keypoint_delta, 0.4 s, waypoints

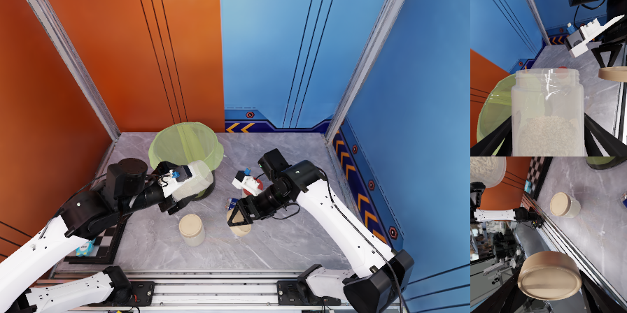R 18 604 264, -69 70 -19, 56 68 47, 83. L -133 530 342, 63 48 60, 46 40 -80, 83. Camera 868, 0 77 64, 100 0 0

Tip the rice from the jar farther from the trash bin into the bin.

R499500501507507501497493494 L478468554430545533454519505
